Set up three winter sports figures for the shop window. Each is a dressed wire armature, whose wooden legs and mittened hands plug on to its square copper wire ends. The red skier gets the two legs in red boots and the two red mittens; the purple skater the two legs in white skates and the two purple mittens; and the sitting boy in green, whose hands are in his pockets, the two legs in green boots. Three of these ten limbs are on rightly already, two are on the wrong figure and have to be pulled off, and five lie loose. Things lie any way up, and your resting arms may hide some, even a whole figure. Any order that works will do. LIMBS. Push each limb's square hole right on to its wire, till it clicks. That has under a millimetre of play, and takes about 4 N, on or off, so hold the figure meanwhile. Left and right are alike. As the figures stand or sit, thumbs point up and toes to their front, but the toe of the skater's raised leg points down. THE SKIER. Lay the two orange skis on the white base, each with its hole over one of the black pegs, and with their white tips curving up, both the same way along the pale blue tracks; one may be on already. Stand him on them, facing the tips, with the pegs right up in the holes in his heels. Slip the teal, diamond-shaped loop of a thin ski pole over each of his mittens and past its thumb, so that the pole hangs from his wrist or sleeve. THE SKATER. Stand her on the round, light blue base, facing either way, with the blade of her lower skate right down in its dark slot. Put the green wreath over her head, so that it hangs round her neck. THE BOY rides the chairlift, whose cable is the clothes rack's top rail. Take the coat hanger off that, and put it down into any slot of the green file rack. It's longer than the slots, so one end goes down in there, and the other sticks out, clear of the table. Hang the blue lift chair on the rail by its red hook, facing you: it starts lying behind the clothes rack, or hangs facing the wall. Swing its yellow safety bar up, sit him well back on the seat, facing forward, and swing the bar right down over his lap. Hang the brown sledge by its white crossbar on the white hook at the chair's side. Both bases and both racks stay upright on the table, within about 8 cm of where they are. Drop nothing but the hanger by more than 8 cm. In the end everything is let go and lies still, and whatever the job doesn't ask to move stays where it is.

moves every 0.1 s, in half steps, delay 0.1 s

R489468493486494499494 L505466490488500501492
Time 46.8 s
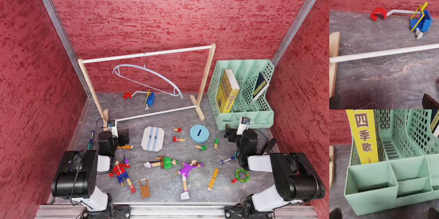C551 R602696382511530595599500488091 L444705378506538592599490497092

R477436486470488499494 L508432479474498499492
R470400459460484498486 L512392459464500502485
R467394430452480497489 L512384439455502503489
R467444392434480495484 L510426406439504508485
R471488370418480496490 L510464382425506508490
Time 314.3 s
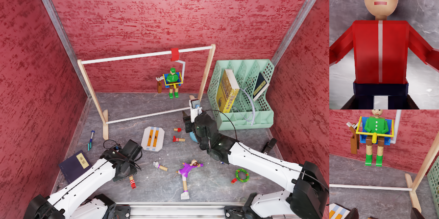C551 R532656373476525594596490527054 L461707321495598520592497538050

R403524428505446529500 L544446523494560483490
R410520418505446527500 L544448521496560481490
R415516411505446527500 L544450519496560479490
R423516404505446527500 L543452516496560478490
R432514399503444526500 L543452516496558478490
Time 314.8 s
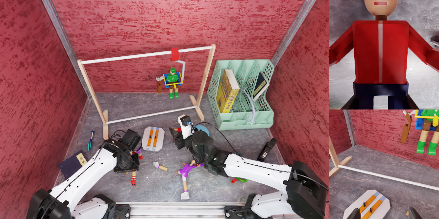C551 R516667358446521581583500556051 L468700324509599512599490508050

R443512394503444526494 L545454515496558476490
R449510390503444526494 L547454515497558472490
R457508391504446524500 L547454515499558470490
R464506396504448524500 L547452517501556468490
R469494432504464521500 L548446519506556464490
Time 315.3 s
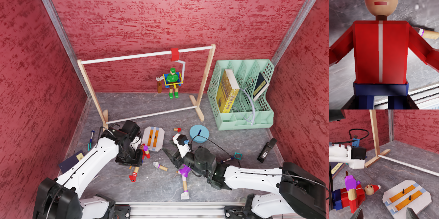C551 R507676340421517559561507579045 L473695327523597501595478480050

R469486465502476516500 L548444521508556463490
R475482485501488512500 L539452516507542471490
R483486490501492510500 L529464509506528477490
R487482493501494508500 L520472504506518483490
R487484493501494508500 L516476504505512486490
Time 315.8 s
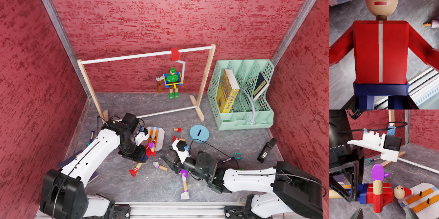C551 R504677334415512551552509585045 L478691330535594495585466459050

R489486493499494506500 L516476506505508488490
R489488493499494506500 L515476508505506488490
R491490493500496504500 L513480509505504490490
R492492495 L510486505505504492490
R496498496 L504494502
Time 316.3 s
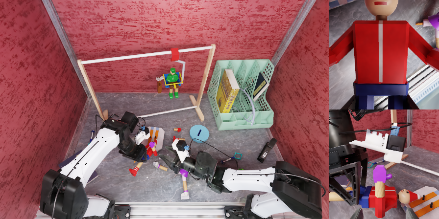C551 R503675334414510550550510586045 L480689330538592494582463456050

hold
hold
hold
hold
R483504506500506496500
R471506513501510494500
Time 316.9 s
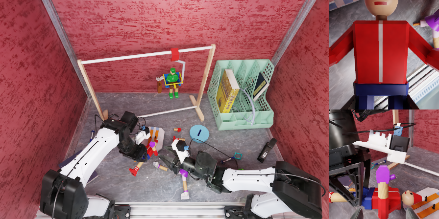C551 R502675333413509549549511586045 L480688330540592494581462455050

R470504515501510494500
R480508522501512494500
R488512523501512492500
R486516521501510492500
R490514517501508492500
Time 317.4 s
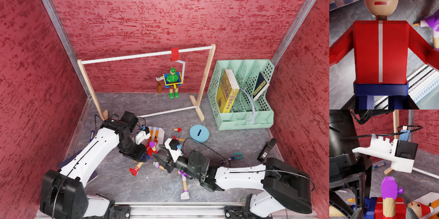C551 R496674335414509551552510585045 L480688330540592494581462455050

R492512515501508494500
R492510515501506494500
R490510517501506494500
R490512517501506494500
R494512516501506494500
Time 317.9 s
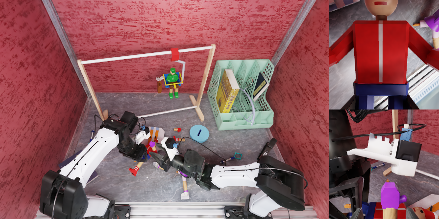C551 R493675337415509552553510584045 L480688330540592495581462455050

R501512512501506494500
R505508511501504494500
R505506509501504494500
R505506509501504494500
R505508509501504494500
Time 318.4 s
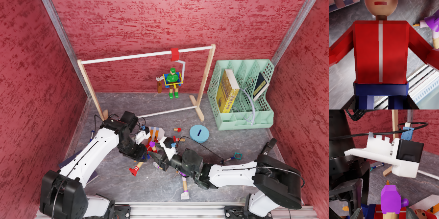C551 R492675337415510552553510584045 L480688330540592495581462455050

R505508509500504496500
R505504507
R504502504
R502502502
hold
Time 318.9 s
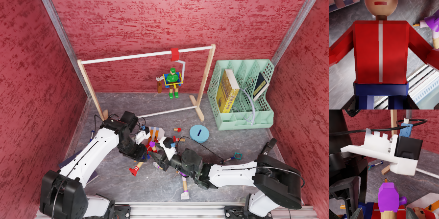C551 R492676338416512553554509584045 L480688330540592495581462455050

hold
hold
R500500500500500500460
R500500500500500500460
R500500500500500500475
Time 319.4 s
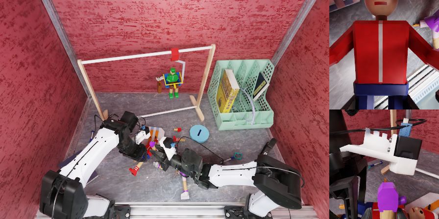C551 R492676338417512554555508583020 L480688330540592495581462455050

R498498498500498500486
R498498498500498500486
R498498498500498500486
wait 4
R498480500503500506490 L498506496498500502490
R496462502505500511490 L497512492496500504490
R496444504508500517490 L495516485493500505490
R495426506510500521490 L492522481491500507490
R495408508513502528490 L490524477487500509490
R497392508517502534490 L489528473485502511490
R495388510517502534490 L489530473485502511490
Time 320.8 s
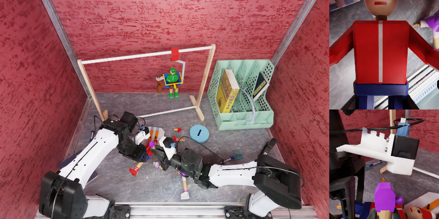C551 R492676338417513554555508583015 L480688330540592495581462455050

R495384510517502534490 L489530473485502511490
R493396509513502528490 L492526479489500509490
R491406509510502523490 L494522483491500507490
R491410509510500521490 L495518485491500507490
R491416507508500519490 L497516486491502505490
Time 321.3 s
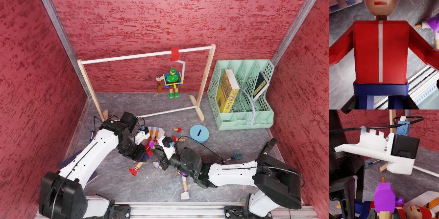C551 R492677339417515554555508583015 L480689330540592496581463455050

R493422507508500519490 L501514486492502503490
R493428505508500517490 L503512488494502501490
R493432505507500515490 L505508490494502501490
R493438505507500513490 L507506491
R493442505505500513490 L507506493496502500490
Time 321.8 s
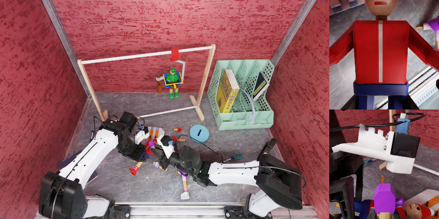C551 R491677339417518553555507583015 L479689331539592497582464456050

R493442505507500515490 L507506493
R494442503507500515490 L507506491
R494442503508502517490 L507506491494504499490
R494442503508502517490 L507506489494504499490
R494442503508500517490 L507504491494504499490
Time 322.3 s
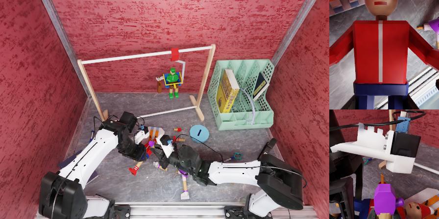C551 R491677340418520553555507583015 L479689331539592498582464456050

R496442504508500517490 L507504491494502499490
R494442503508500517490 L507504491494502499490
R494444501508500517490 L507504491
R494444503508500517490 L505504490
R494444503508500517490 L505504490
R494444503508500517490 L505504490
R492444501508500517490 L505504490
R492444501508500517490 L505504490
R492444503508500517490 L505504490
R493444505508500517490 L505504490
R493444505508500517490 L505504490
R494444503508500519490 L505504490
R492444501508500519490 L505504490
R500500500500500500490 L500500500500500500490
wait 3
R496468502505500511490 L497508492496500504490
R493438505510500519490 L494516483491502505490
R491426507512500521490 L492520481491502507490
R491396509517502532490 L489526473487502511490
R491366509520502540490 L483534466483502512490
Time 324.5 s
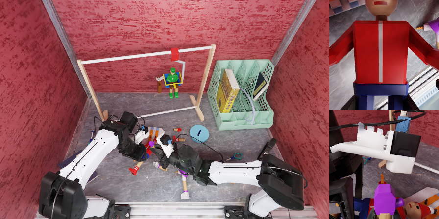C551 R492677340418521553555507583015 L480689331539592498582464456050

R491358509522502542490 L483534466483502512490
R489352509522502544490 L484532464482502514490
R489352509522502544490 L483530466482502514490
R489350509523502547490 L483530466482502514490
R491350509523502547490 L483530466483504512490
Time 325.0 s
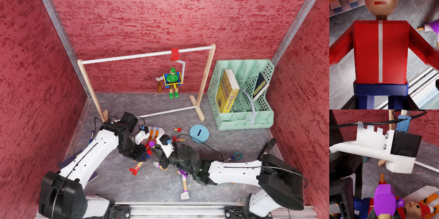C551 R492678340418523553555506583015 L480690331539592498582464456050

R491350509523502547490 L484528464483504512490
R491350509523502547490 L484528464483502512490
R491350509523502547490 L484528464483502512490
R491352509523502547490 L484528464483502512490
R491352507521502548490 L484530464483502512490
R491352509521502548490 L484530464483504512490
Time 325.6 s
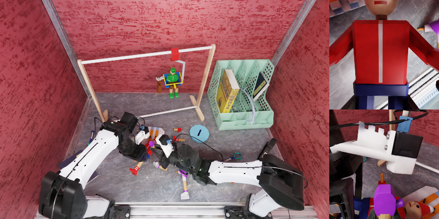C551 R491678340418523553555505583015 L480690332539592498582464456050

R491354509521502548490 L484530464482504514490
R491352509521502548490 L484528464482502514490
R491352507521502548490 L484528464482502514490
R491352507521502548490 L484528464483504512490
R500500500500500500490 L500500500500500500490
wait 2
R500496500 L498502496
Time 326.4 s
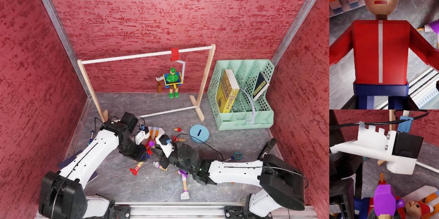C551 R492678340419524553555504583015 L480690331539592498582464456050

R500496500 L498502496
R500496500502500502514 L498502496
R500496500502500502510 L498502496
R500496500500500502508 L498502496
R506524497497500494500 L494502499
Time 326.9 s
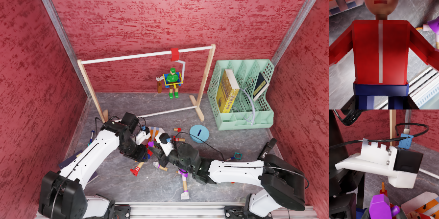C551 R491674340418520553555505583025 L481690331539592498582464455050

R506526497497500494500 L494502499
R506524497497500494500 L494502499
R506524497497500494500 L494502499
R506524497497500494500 L496502502
R506524497497500494500
R506524497497500494500 L496502500
R504522498497500494500
